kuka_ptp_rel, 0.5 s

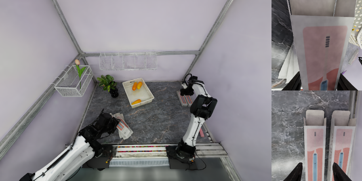R joints -19 133 119 -60 0 -21, 490 -480 76, 27 -10 -96, 0 -99 10, 56. L joints -32 40 27 -39 5 -87, 175 172 104, 46 -41 -79, 64 -46 61, 54. Camera -47 22 791, 64 1 -77, 1 -100 0

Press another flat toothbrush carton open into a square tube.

R: GRIP(55.0)
L: PTP_REL {A1 -0.29, A2 -0.08, A3 -0.04, A4 -0.01, A5 -0.18, A6 -0.23}
L: GRIP(53.1)
